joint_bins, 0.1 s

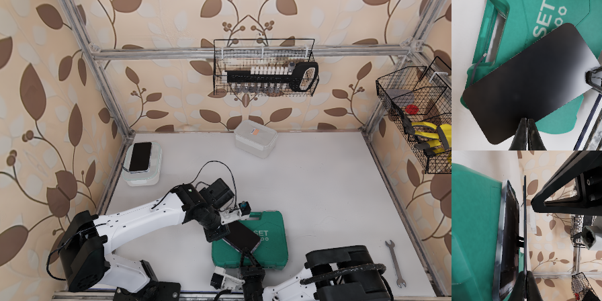R joints 101 108 45 -16 85 -4, 112 5 89, 97 20 -9, 12 -11 99, 4. L joints -49 77 56 -53 7 18, 167 80 112, 10 -29 -95, -93 -36 1, 0. Camera -176 18 893, 66 7 -75, 7 -100 -4

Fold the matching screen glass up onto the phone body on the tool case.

130 125 124 135 127 122 48 123 146 148 114 125 124 0
